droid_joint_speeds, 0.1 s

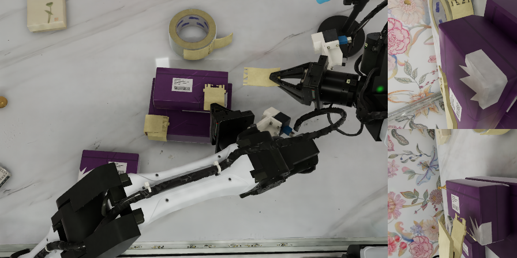R joints -1 86 49 -5 -60 51, 352 -160 172, 37 87 -33, -11 -31 -94, 2. L joints -68 128 107 -68 -64 14, 304 -45 142, 84 33 -43, -47 5 -88, 2. Camera -1 5 851, 35 -1 -94, -2 -100 0

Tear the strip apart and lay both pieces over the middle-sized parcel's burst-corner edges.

[0.00, 0.00, 0.00, 0.00, 0.00, 0.00, 1.00, 0.00, 0.00, 0.00, 0.01, 0.00, 0.01, 1.00]
